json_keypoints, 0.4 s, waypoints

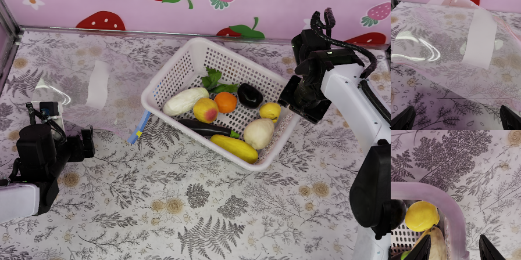R 451 -238 102, 23 -7 -97, -51 -86 -6, 53. L 386 311 60, 86 2 -52, 7 -100 7, 93. Camera -17 4 839, 48 0 -88, 5 -100 2
{"right": {"points": [423.7, -229.1, 218.9, 470.0, -206.3, 104.5, 432.5, -269.1, 100.3]}, "left": {"points": [283.0, 308.1, 122.0, 389.5, 254.8, 63.7, 381.8, 367.3, 56.3]}}

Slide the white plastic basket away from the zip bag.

{"right": {"points": [425.2, -232.0, 216.4, 471.6, -213.5, 103.0, 440.0, -266.7, 98.4]}, "left": {"points": [283.0, 308.1, 122.0, 389.6, 254.9, 63.8, 381.8, 367.4, 56.3]}}
